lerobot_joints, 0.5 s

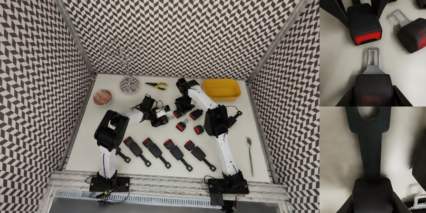R joints 24 146 132 -77 -9 81, 432 -81 20, -9 14 -99, -84 -54 0, 49. L joints -26 116 66 -8 30 39, 376 32 19, 20 -65 -73, -96 -29 0, 50. Camera -117 49 971, 53 0 -85, 1 -100 0
{"right_j1.pos": 24.2, "right_j2.pos": 145.9, "right_j3.pos": 132.1, "right_j4.pos": -77.3, "right_j5.pos": -9.3, "right_j6.pos": 81.1, "right_grip.pos": 51, "left_j1.pos": -25.8, "left_j2.pos": 115.6, "left_j3.pos": 66.5, "left_j4.pos": -8.3, "left_j5.pos": 30.3, "left_j6.pos": 38.6, "left_grip.pos": 53}

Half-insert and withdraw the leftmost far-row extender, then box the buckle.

{"right_j1.pos": 24.2, "right_j2.pos": 145.9, "right_j3.pos": 132.1, "right_j4.pos": -77.3, "right_j5.pos": -9.3, "right_j6.pos": 81.1, "right_grip.pos": 36, "left_j1.pos": -31.1, "left_j2.pos": 109.3, "left_j3.pos": 60.1, "left_j4.pos": -4.1, "left_j5.pos": 18.4, "left_j6.pos": 23.0, "left_grip.pos": 36}
